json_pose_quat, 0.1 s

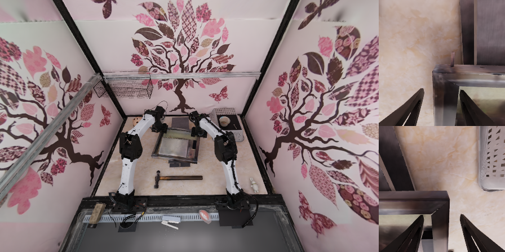R 433 -131 95, 18 -4 -98, -15 -99 1, 69. L 481 161 101, 19 -3 -98, -15 -99 0, 68. Camera -139 -58 899, 65 0 -76, -2 -100 -1
{"right": {"position": [0.433, -0.131, 0.095], "rotation": [0.012, 0.993, -0.073, 0.091], "gripper": 0.069}, "left": {"position": [0.481, 0.161, 0.101], "rotation": [0.010, 0.992, -0.076, 0.099], "gripper": 0.068}}

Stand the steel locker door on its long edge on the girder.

{"right": {"gripper": 0.028}, "left": {"position": [0.480, 0.161, 0.100], "rotation": [0.010, 0.992, -0.077, 0.095], "gripper": 0.028}}
